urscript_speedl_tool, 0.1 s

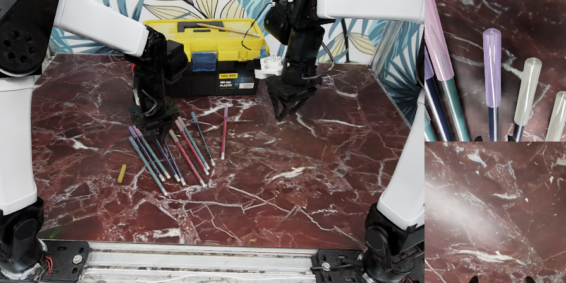R 175 412 510, -1 100 1, 84 0 54, 32. L -117 506 517, 1 100 -1, 88 0 48, 16. Camera 534, 2 70 71, 100 -3 0

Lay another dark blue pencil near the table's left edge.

speedl(in_tool([-0.006, -0.004, 0.008, 0.00, 0.00, 0.00]), a=5) # right
rq_move(169) # right
speedl(in_tool([-0.004, 0.003, 0.002, 0.00, 0.00, 0.00]), a=5) # left
rq_move(212) # left
